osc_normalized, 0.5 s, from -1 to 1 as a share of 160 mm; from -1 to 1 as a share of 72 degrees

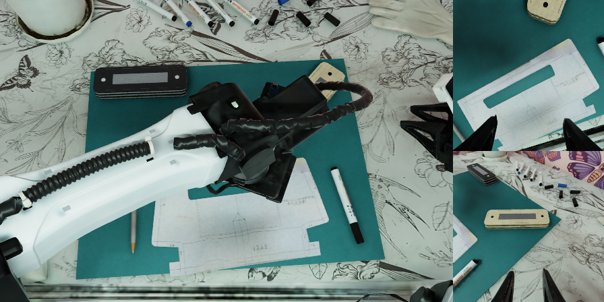R 314 -350 108, 63 62 -47, 70 -71 1, 30. L 238 -77 116, 21 -11 -97, -41 -91 2, 69. Camera 23 -24 712, 39 -3 -92, -7 -100 0

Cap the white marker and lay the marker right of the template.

[0.000, 0.000, 0.000, 0.000, 0.000, 0.000, 0.35, 0.002, -0.002, -0.001, -0.003, -0.002, -0.003, -0.52]
